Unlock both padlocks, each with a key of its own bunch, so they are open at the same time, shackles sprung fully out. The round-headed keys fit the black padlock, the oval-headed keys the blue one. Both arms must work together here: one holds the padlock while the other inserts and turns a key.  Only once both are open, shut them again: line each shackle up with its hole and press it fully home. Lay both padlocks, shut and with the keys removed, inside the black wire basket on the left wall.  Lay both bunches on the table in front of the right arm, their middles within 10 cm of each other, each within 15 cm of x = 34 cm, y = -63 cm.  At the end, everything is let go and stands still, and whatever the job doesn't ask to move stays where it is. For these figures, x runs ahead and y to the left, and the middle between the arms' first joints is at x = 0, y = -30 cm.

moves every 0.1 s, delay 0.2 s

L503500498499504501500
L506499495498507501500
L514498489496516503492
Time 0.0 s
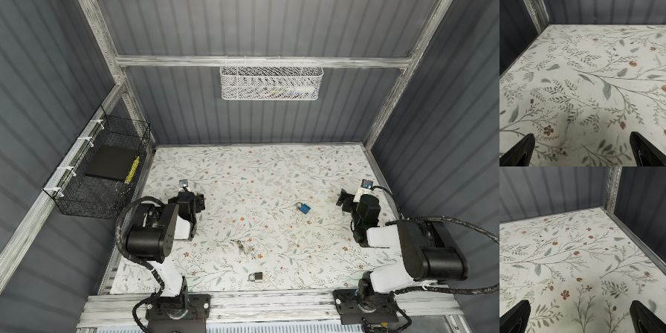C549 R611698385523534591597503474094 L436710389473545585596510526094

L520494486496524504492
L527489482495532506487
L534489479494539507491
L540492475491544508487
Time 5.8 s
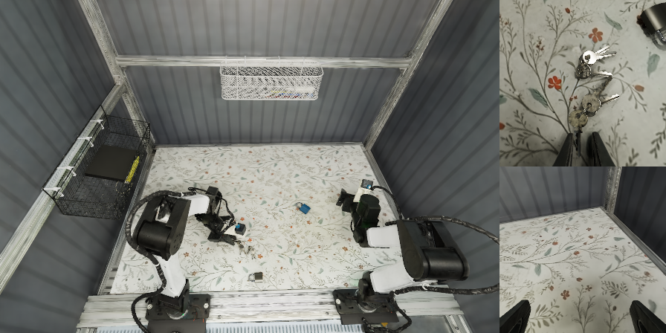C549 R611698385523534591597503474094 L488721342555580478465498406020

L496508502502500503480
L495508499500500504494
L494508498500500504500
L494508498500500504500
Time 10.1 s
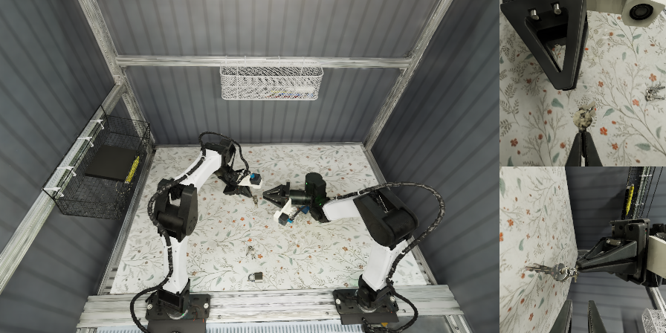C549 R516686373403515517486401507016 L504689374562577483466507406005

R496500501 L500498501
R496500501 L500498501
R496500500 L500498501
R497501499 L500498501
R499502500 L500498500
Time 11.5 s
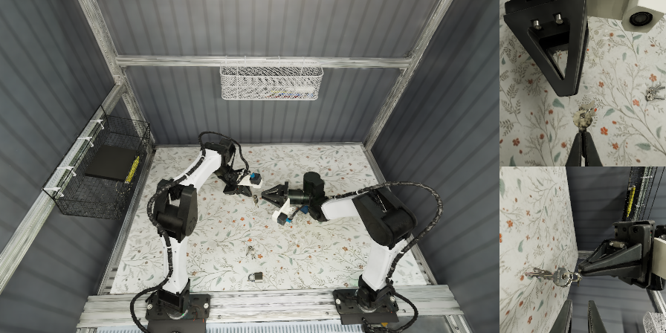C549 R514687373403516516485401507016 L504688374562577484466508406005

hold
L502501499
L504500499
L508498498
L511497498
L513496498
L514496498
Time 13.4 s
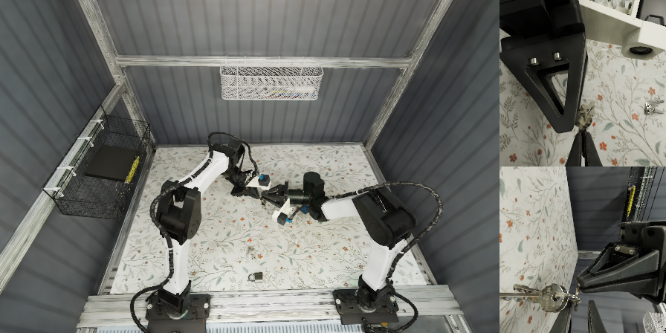C549 R514687373403516516485401507016 L511687371562576483465507406005

L499500502
L499500501
L499500501
hold
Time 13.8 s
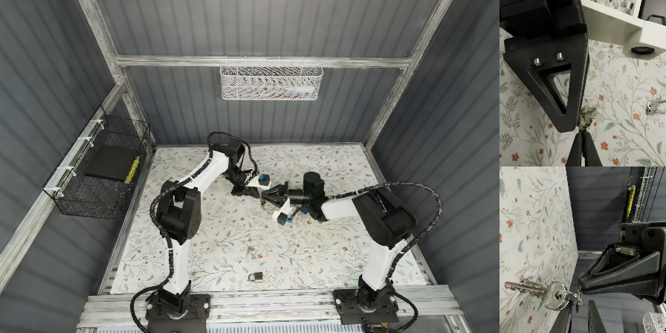C549 R514687373403516516485401507016 L511686371562577484466508406005

hold
hold
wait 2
R500500499500500500484
R500500499500500500484
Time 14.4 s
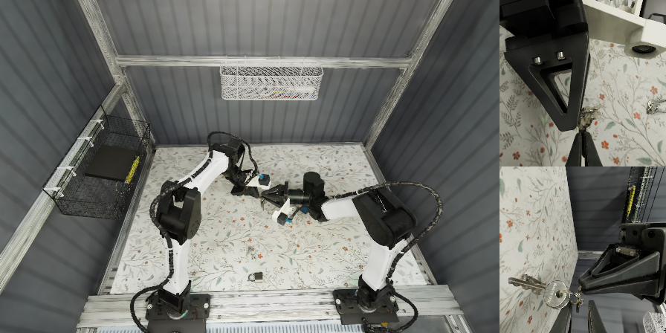C549 R514687373403516516485401507016 L511686372562577484466508406005

R500499500500500500495
hold
hold
hold
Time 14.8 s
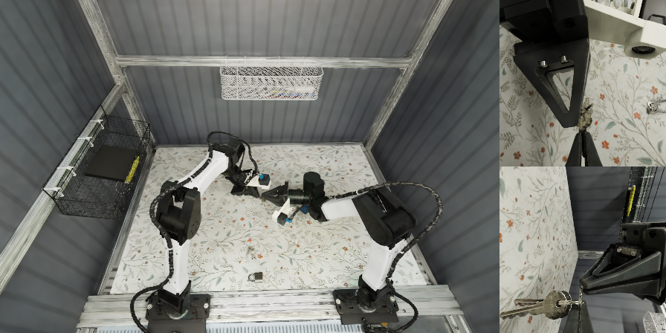C549 R515687373403516516485401507001 L511686372562577484466508406005

hold
hold
hold
hold
hold
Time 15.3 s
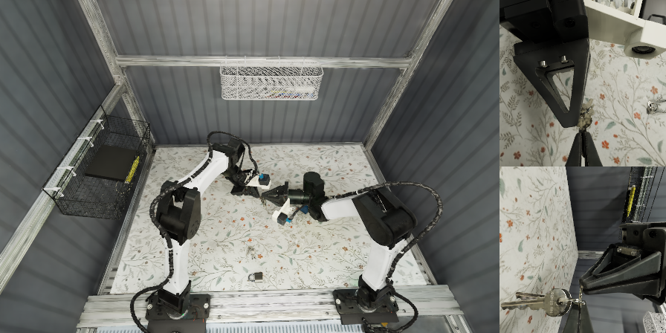C549 R515687373403516516485401507001 L511686372562577484466508406005

hold
L499501499500500500522
L499501500500500500522
L500501499500500500516
hold
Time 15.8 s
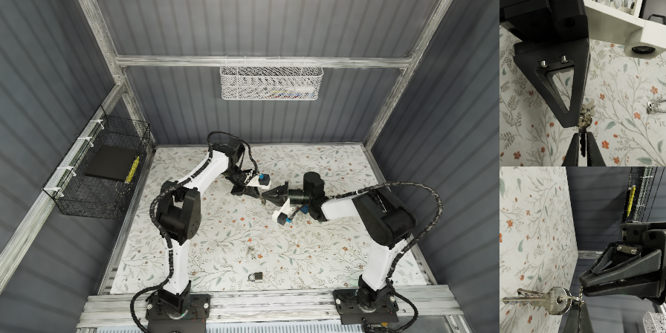C549 R515687373403516516485401507001 L511686372562577484466508406024

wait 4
R503499498
R506498497
R516497498500502500499
R525496499499504500499
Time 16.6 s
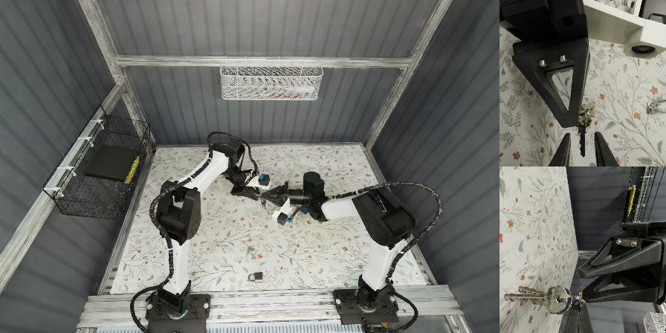C549 R515687373403516516485401507001 L511686371562577484466508406025

R540497508497512499499 L498498501
R549499516495518498499 L496496501
R561499530492528497499 L498495501498497501500
R568500539490535497500 L500493501498494501500
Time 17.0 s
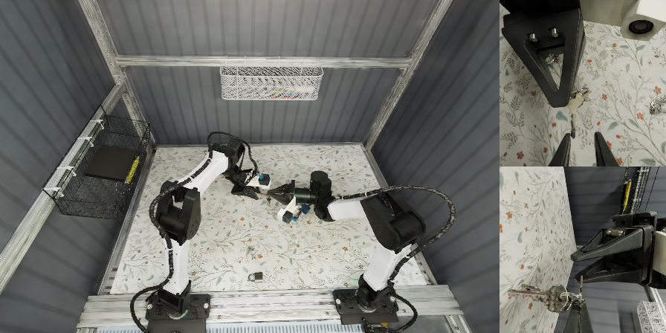C549 R524683376404515524486401508001 L511686372562577485466509407025

R573502540488539498500 L512495506498486501509
R576506538487541499500 L523497508498480501509
R581508532486542500500 L540507511497471502515
R584508527487543501500 L554515515496465502511
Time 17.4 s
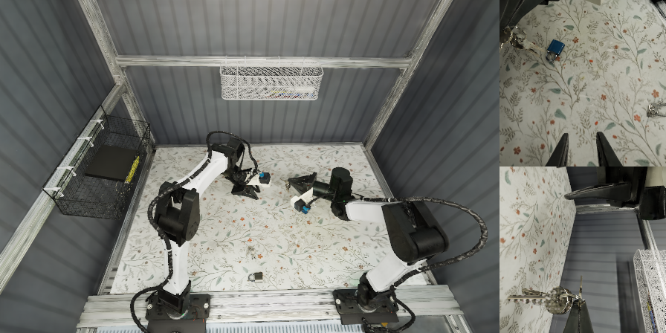C549 R546678389420518556490402517001 L513685372563577489475507403033

R588508519488543502500 L563520521497458502516
R589508514489543503500 L565521528498454501511
R591509506489543504500 L565521532499451501516
R591508500490543504500 L564526535498449501511
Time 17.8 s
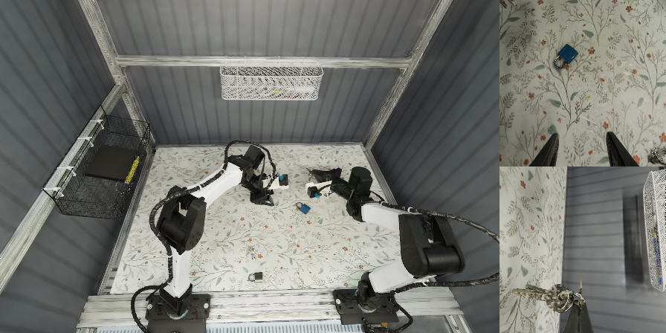C549 R572677397450524583500404527001 L531690371559580504505502400053

R584508493492540504500 L561532535497450501516
R577509490493536504500 L559529536499451500511
R558511489494528504500 L548527533501457499511
R544512490495522503500 L540528530502463499505
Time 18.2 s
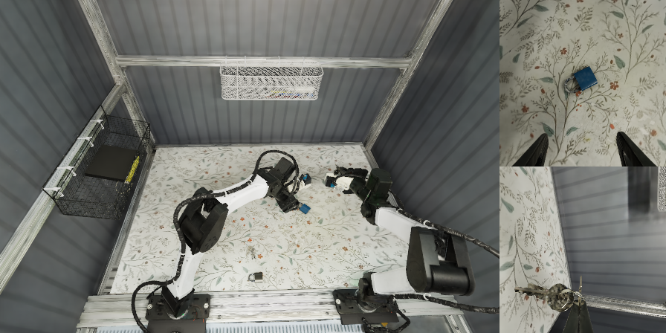C549 R601675397488528595515406529001 L553700375547584526550499413075

R525512492496514503500 L524531525502472499500
R514510494497508502500 L515532521502480500500
R508509495498505502500 L508527516503487500500
R506507496499504501500 L508520515504492499500
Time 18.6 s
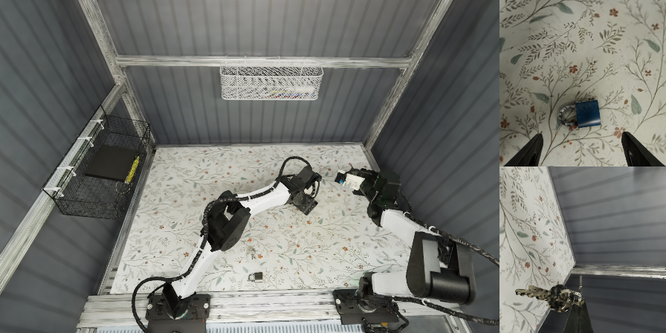C549 R608676396500531595520407530001 L560710378538585535569499428078

R505506496500503501500 L510511513505495498500
R504506496500503501500 L510508510504497498500
R503504497 L508509508504498499500
R502499499 L508510507503499499500
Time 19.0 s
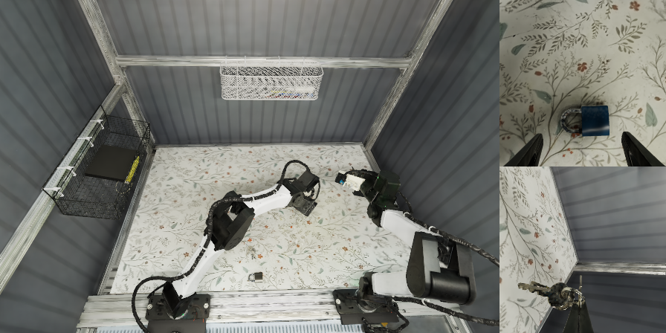C549 R609678395501533594521408532001 L560711380538585537572499431078

R502495501 L507510507503499500500
R501495501 L507511507503499500500
R500496501 L506510505
R500498501 L505504505
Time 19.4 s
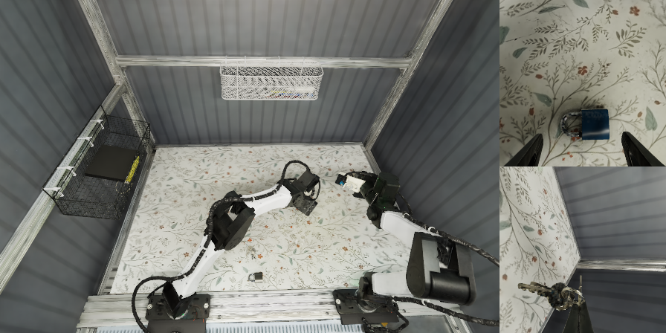C549 R610678395503532595522407531001 L561712381538584539573499431078

L504496504
L503492504
L502494503
L500497501
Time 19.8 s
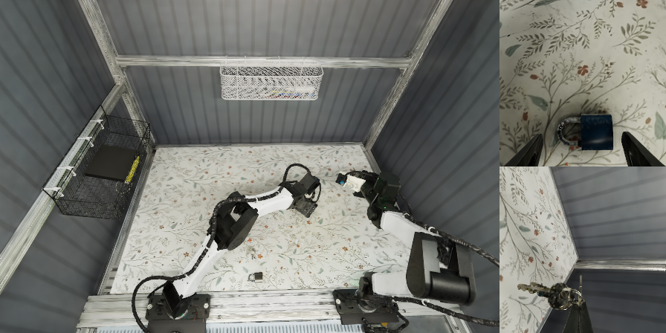C549 R610677395503531595522407530001 L562714382537584540573500431078

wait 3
L500502499
L500505499
L501511499
L501517498
L500522498
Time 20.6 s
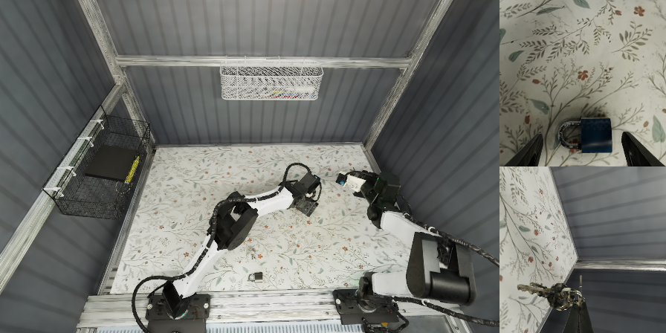C549 R610677395503531595522407530001 L562714382538583541573500432078

L499528496
L497530495498501503500
L496529494497501503500
L496523494498501503500
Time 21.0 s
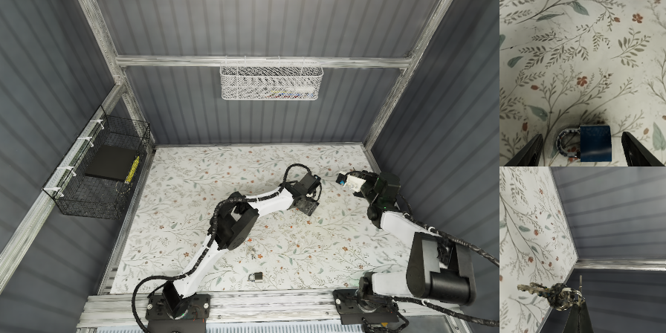C549 R610677395503531595522407530001 L563716383539582542573500432078

L496518494498501502500
L496516494498501502500
L495516494498501502500
L495516494498501503500
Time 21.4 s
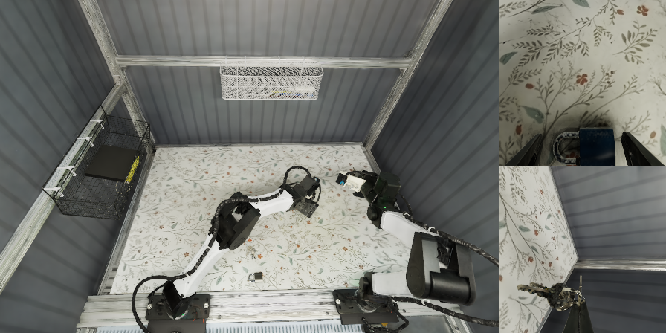C549 R610677395503531595522407530001 L564718383540582542573500432078

L495515494498501503500
L496512495498500502500
L498509496
L499507497
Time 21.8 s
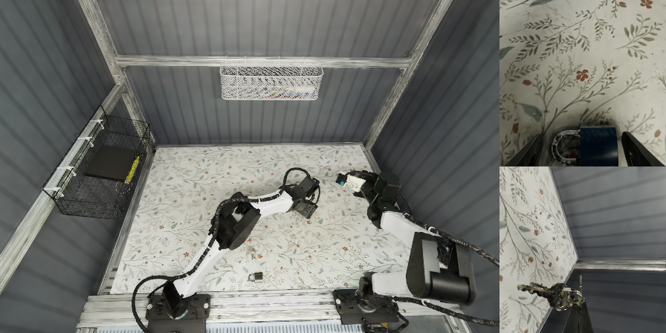C549 R610677395503531595522407530001 L563720382539583541573500432078

L500504498499500501485
L500501499500500500485
L500500500500500500491
hold
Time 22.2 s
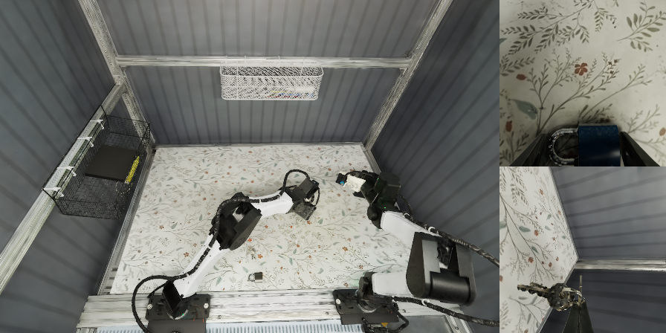C549 R610677395503531595522407530001 L562721381538583540573500431064

hold
hold
L499500500500500500460
L499500500500500500460
L499500500500500500460
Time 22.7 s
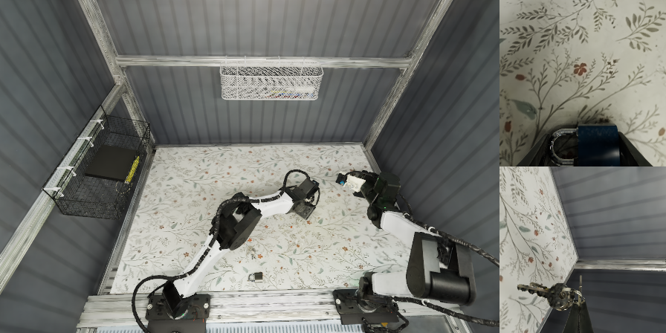C549 R610677395503531595522407530001 L563721381538583540573500431062

L499500500500500500460
L499500500500500500460
hold
hold
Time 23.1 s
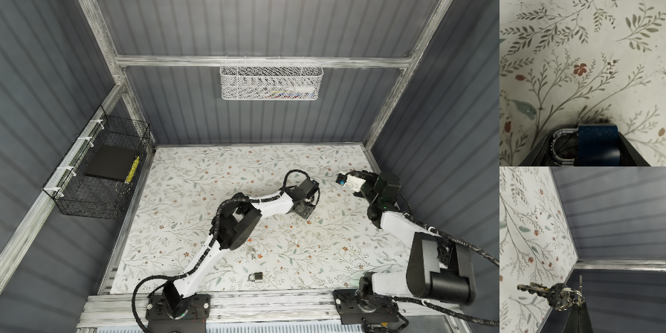C549 R610677395503531595522407530001 L563721381538583541573500431062

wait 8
L498499499499498501490
L496497498499496501490
L491495498499488501490
L486494497499481501490
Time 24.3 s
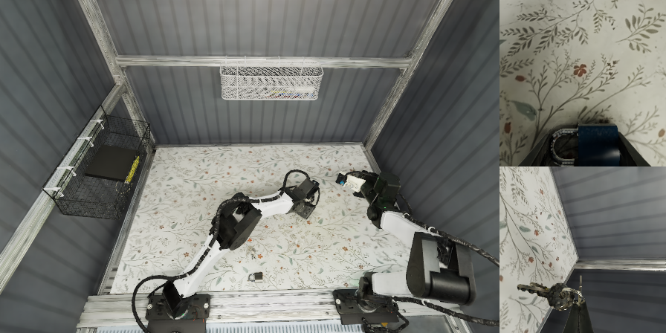C549 R610677395503531595522407530001 L563721381538583541573500432062

L480494495499471501490
L475495494499465501490
L474497494499463501490
L473498494499464502490
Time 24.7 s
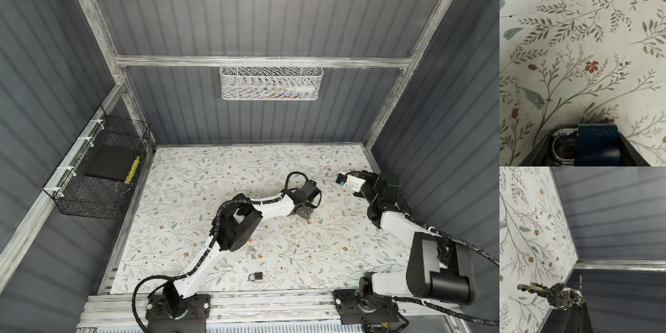C549 R610677395503531595522407530001 L560721381528582550588500452062

L475500495498471502490
L478501496498477502490
L484500498499485502490
L488500498499490503490
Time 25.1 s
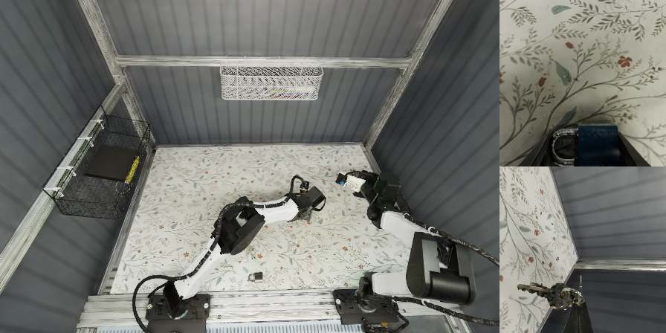C549 R610677395503531595522407530001 L556721379515582555597499475062

L490500499498494503518
L492499499498496504518
L493499499499497503517
L496499499499498503500
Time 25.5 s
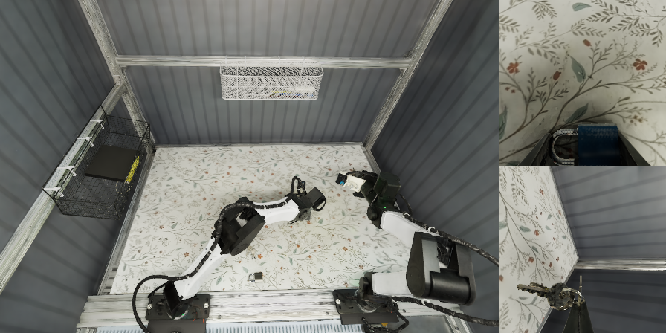C549 R610678395503531595522407530001 L554721379511582555598500480078

L498495501
L498491502
L501484503501503500500
L503477504502506498500
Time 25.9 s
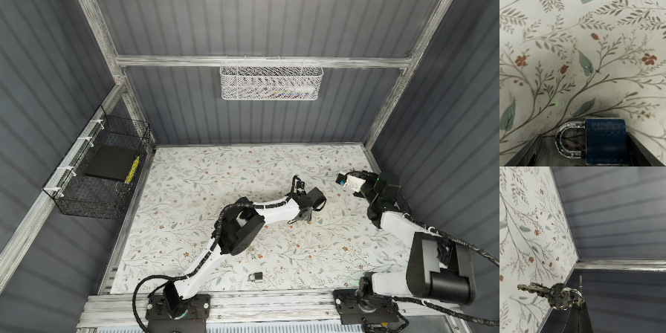C549 R610678395503531595522407530001 L552721378508584553598502482079

L505472504503515497500
L507467503504524495500
L508467504505536492495
L513467507506545489495
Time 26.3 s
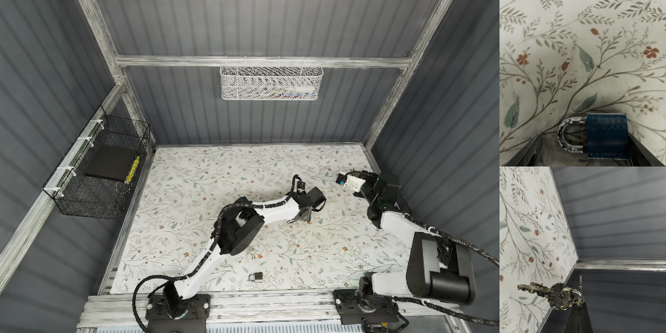C549 R610678395503531595522407530001 L551721377510585551596505473079

L518469509508552486493
L523471508509557484500
L525471505509561483495
L526470502510563482500
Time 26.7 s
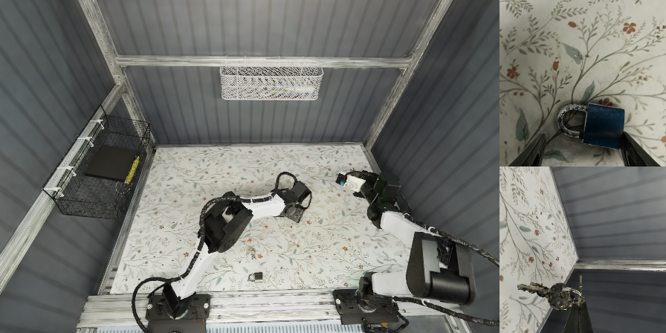C549 R610678395503531595522407530001 L547720377535586537574498433070

L525469499510563482494
L524471497510563482500
L524475495510559483495
L518485490507554486500
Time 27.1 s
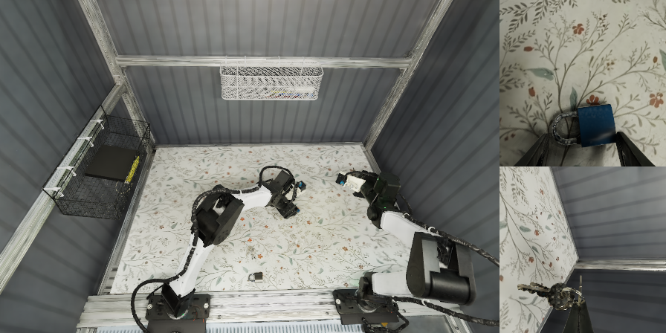C549 R610678395503531595522407530001 L549716379556581517536494407065

L512493485504544489500
L509494484502535490500
L507492486501524491500
L506489490501516492500
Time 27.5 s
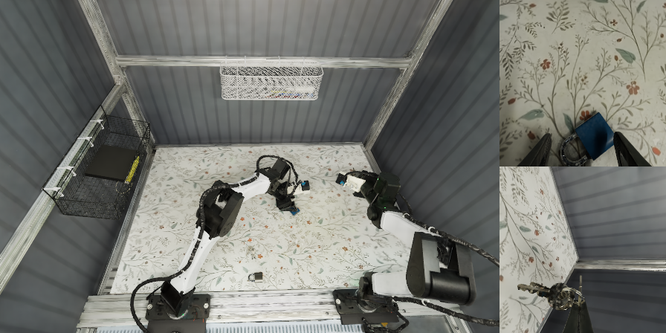C549 R610678395503531595522407530001 L552715380564577494496496400062

L507489494501510492500
L507489497501507492500
L508490499501505492500
L508490500501505492500
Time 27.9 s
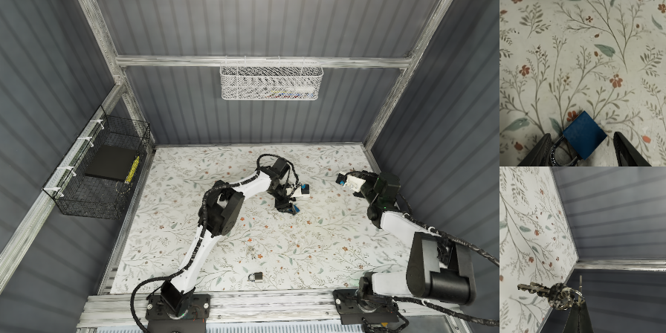C549 R610678395503531595522407530001 L552715377564576488486496401062

L507491501501504493500
L506492502502503494500
L505494503502501496500
L504497502
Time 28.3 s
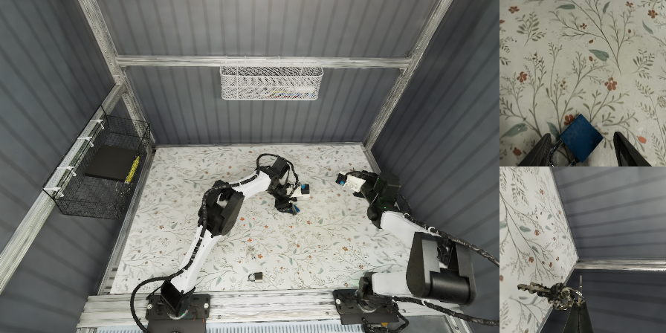C549 R610678395503531595522407530001 L553714377567573485482496402062

L502499501
hold
hold
hold
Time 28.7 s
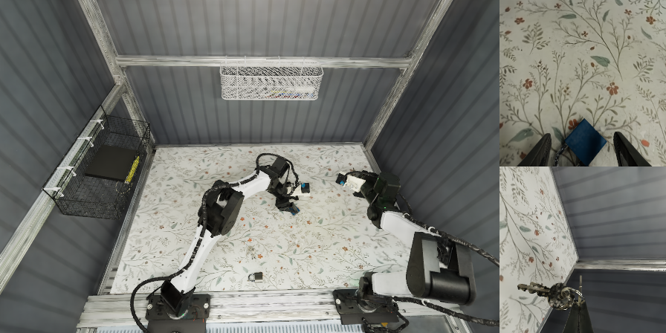C549 R610678395503531595522407530001 L554713377568572486482498402062

hold
L499497499
L499493499
L499488500499496502500
L498482500499492503500
L497477502499483505504
L495473504500476506500
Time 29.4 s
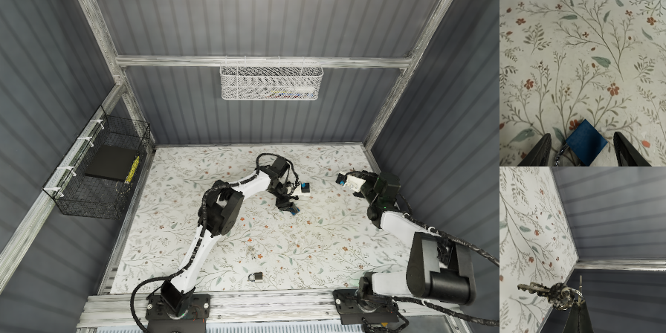C549 R610678395503531595522407530001 L554713377569572486484497401062

L495472506501468508508
L497472509503462508506
L497479512503459509508
L494485514503457509505
